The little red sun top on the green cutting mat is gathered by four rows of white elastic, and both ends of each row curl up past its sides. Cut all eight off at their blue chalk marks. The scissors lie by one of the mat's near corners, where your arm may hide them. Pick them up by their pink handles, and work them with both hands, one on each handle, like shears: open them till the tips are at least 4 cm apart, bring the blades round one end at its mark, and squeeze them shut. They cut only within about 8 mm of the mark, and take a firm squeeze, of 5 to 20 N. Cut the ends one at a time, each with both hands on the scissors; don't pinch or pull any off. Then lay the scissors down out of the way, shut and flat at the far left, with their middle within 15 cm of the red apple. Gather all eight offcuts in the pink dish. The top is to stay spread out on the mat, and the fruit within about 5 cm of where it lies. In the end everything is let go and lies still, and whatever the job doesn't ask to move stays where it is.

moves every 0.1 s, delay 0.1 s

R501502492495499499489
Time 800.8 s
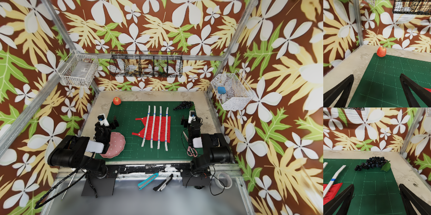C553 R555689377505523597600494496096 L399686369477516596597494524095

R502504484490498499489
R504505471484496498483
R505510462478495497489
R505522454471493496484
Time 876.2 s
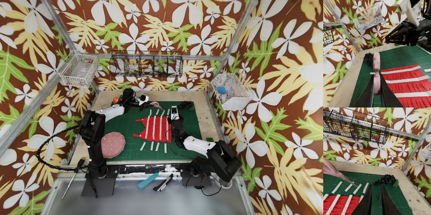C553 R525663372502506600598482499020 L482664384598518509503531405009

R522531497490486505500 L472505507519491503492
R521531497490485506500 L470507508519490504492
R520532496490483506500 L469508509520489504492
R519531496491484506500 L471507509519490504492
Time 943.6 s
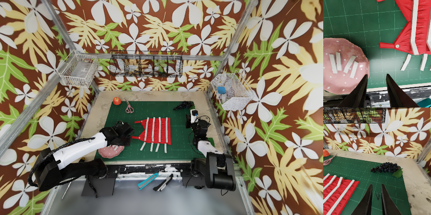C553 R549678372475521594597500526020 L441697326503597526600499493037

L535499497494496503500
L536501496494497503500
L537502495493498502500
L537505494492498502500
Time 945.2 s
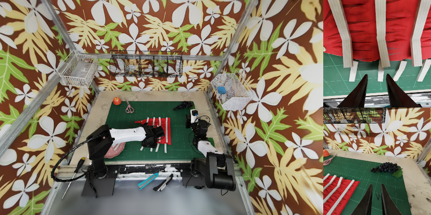C553 R549678372475521594597500526020 L481712324501600505600500493037

L505508497497501501500
L504508497497501502500
L504509498497501502500
L504508498497501502500
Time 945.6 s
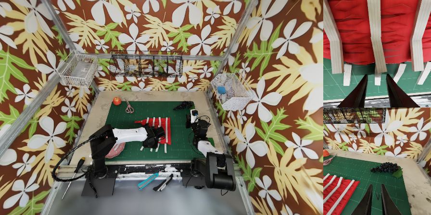C553 R549678372475521594597500526020 L482715324501600503600499493037

L502505497498501502500
L501503498498501502500
L500502497498501503500
L499502497498501503500
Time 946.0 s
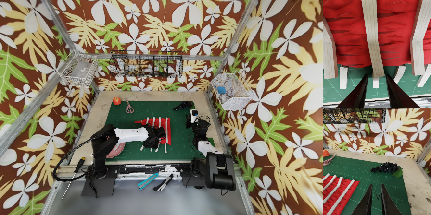C553 R549678372475521594597500526020 L483715324502600503600498493037

L499502497498501503500
L498502497498501503500
L497502497498501503500
L497502497
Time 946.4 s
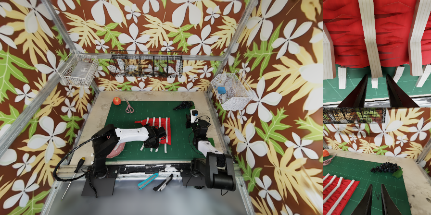C553 R549678372475521594597500526020 L484715324501600502600499493037

L497502497
L497502497
L497502497
L497502497
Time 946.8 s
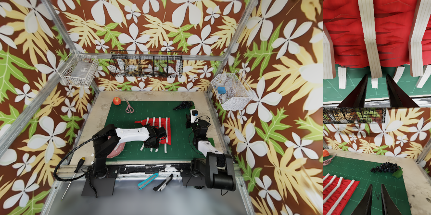C553 R549678372475521594597500526020 L484715324501600502600500492037

L497502498
L497502498
L497502498
L498499503499499502500
L500497507499497502500
L500497513499497502500
L500497518
L499497520501499499500
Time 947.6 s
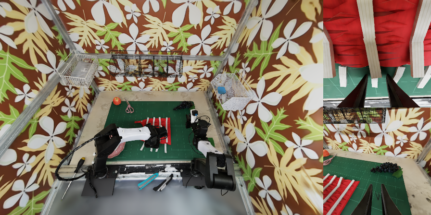C553 R549678372475521594597500526020 L484715324497600499600503492037

L498498524503501498500
L497498524503502498500
L497497525504502498500
L498497524504502498500
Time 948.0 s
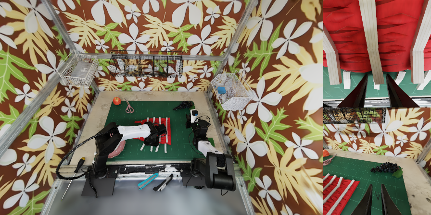C553 R549678372475521594597500526020 L483715328498600497600502491037

L498498523504502499500
L499497520505501499500
L500497518505500499500
L501497508506499498500
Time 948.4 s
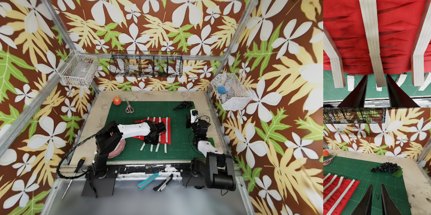C553 R549678372475521594597500526020 L482715329498600496599502488037

L502497501506498498500
L502497496505497499500
L502497497505497499500
L502498493504497498500
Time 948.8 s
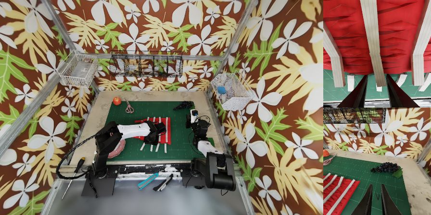C553 R549678372475521594597500526020 L482715329497600499599503489037

L501498491502498498500
L502499489501498498500
L502499488
L501499488500498498500
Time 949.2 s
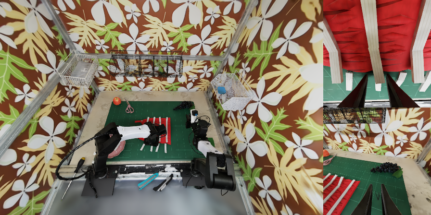C553 R549678372475521594597500526020 L482715328497600501599504490037

L501500486500498498500
L501500486500498498500
L500500489
L500500492
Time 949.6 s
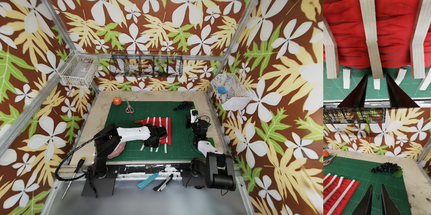C553 R549678372475521594597500526020 L483715325497600503599503490037

L499500494
L499500494
L499500495
L499500494
L499500494
L499500495
L500498499498497498500
L501495504498496498500
L502496509498496498500
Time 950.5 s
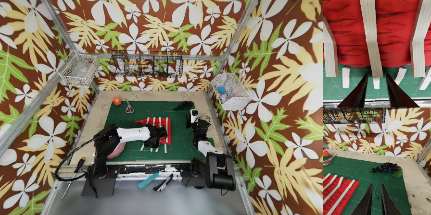C553 R549678372475521594597500526020 L483715324497600502600503491037

L503496516499496498500
L503496522501498497500
L502496525502499497500
L501496524503500497500
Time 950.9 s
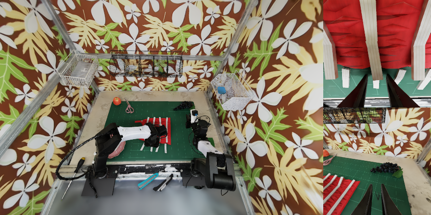C553 R549678372475521594597500526020 L483715326497600498600503493037

L502496519503500498500
L501496518503500498500
L501496518504501498500
L501496520504500498500
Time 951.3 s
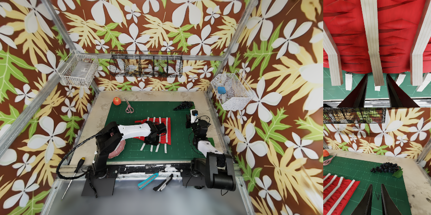C553 R549678372475521594597500526020 L483715329497600497600503491037

L500496522504500498500
L501496522504500498500
L501496520505500498500
L502496518505500497500
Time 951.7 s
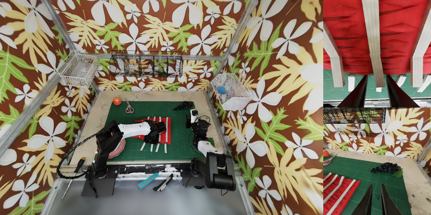C553 R549678372475521594597500526020 L482715331497600496599503490037

L503496516505499497500
L503496516505499497500
L503496516505498497500
L503496516505498497500
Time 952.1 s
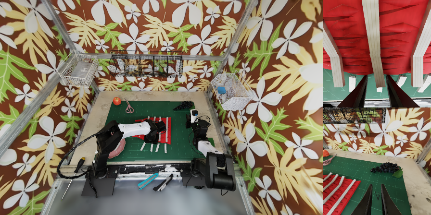C553 R549678372475521594597500526020 L482715331497600496599503489037

L503496514505498498500
L504496511505499498500
L504497508504500498500
L503497506503500499500
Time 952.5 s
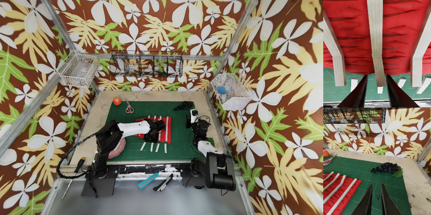C553 R549678372475521594597500526020 L482715333498600498600502490037

L502497505
L502498503
L501498501
hold
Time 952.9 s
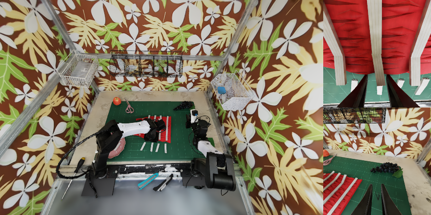C553 R549678372475521594597500526020 L482715334498600500600502490037

hold
L502499486
L502499472
L502500462
L501498455499498500500
L498499466498498500500
